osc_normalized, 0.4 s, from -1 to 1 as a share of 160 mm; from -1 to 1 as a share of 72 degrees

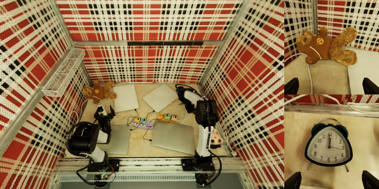R 409 -372 68, 2 -67 -74, -100 -5 2, 92. L 356 344 138, 95 30 -5, 30 -95 7, 93. Camera -123 57 890, 63 0 -77, -1 -100 0

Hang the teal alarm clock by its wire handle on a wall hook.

[0.003, 0.003, 0.002, 0.002, -0.001, -0.001, -1.00, 0.000, 0.000, 0.000, 0.000, 0.000, 0.000, -1.00]
